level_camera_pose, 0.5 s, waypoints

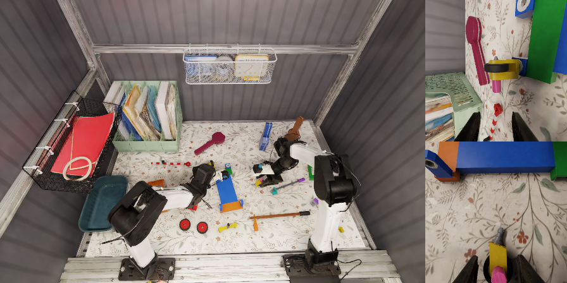R 226 860 451, -57 81 -17, -23 5 97, 41. L -44 820 489, 4 54 84, 13 83 -54, 33. Camera 894, 0 78 63, 100 0 0
R556715363443581483477505597041 L489705372504554584513583446033

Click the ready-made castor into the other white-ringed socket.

R556715363443581483477505597000
